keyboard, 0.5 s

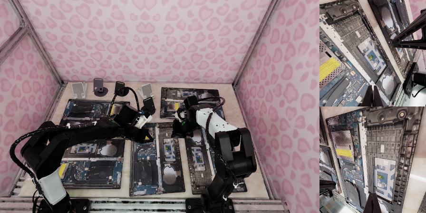R 78 793 440, -51 86 3, 86 51 2, 0. L -30 791 415, 73 68 3, 62 -64 -45, 0. Camera 882, 1 79 62, 100 -2 0

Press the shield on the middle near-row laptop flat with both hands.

R> a61 f4 w16 q4 j1 L> a41 f6 w41 k6 q6 j4
